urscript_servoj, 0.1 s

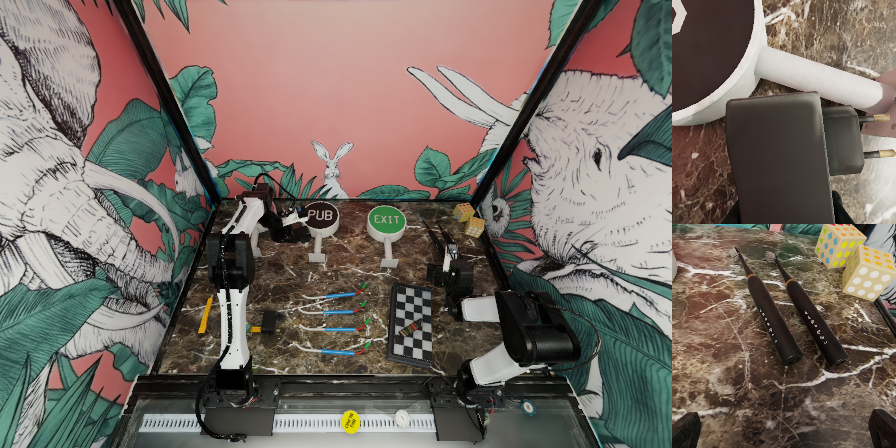R joints 2 90 22 40 13 -4, 376 -336 70, 85 -22 -47, -16 -97 18, 97. L joints 0 136 119 -65 29 70, 491 215 80, 11 -49 -86, -96 -28 4, 43. Camera -118 60 892, 64 -1 -77, 0 -100 1
servoj([0.0279, 1.5734, 0.3763, 0.6937, 0.2321, -0.0689]) # right
rq_move(0) # right
servoj([0.0024, 2.3702, 2.0777, -1.1360, 0.5038, 1.2237]) # left
rq_move(142) # left

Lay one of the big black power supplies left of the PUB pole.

servoj([0.0221, 2.3946, 2.0254, -1.0650, 0.5222, 1.2962]) # left
rq_move(255) # left
